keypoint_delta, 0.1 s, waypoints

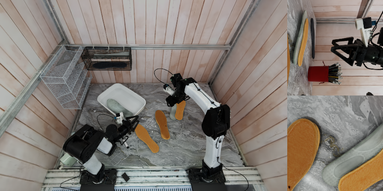R 196 741 545, -13 97 19, 81 -1 59, 70. L -46 740 413, 74 1 68, 0 -100 2, 55. Camera 892, 0 77 64, 100 0 0

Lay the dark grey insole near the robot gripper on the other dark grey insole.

R550511542493500487507501504 L500499500501506499501497499
